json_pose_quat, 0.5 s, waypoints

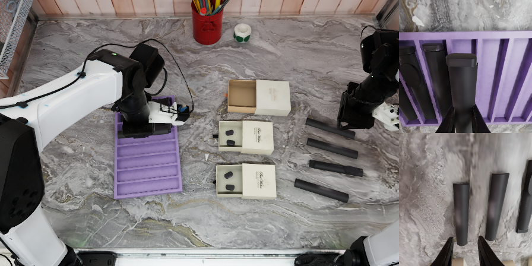R 338 -340 62, 0 2 -100, -94 34 1, 32. L 320 155 52, -1 1 -100, -99 -11 0, 20. Camera 29 8 693, 40 1 -92, 0 -100 -1
{"right": {"position": [0.338, -0.340, 0.062], "rotation": [0.004, -0.574, 0.819, 0.008], "gripper": 0.032}, "left": {"position": [0.320, 0.155, 0.052], "rotation": [0.001, -0.744, 0.669, 0.004], "gripper": 0.020}}

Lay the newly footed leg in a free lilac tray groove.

{"right": {"position": [0.336, -0.343, 0.061], "rotation": [-0.005, -0.572, 0.820, 0.006]}, "left": {"position": [0.319, 0.157, 0.052], "rotation": [-0.001, -0.743, 0.669, 0.008], "gripper": 0.000}}
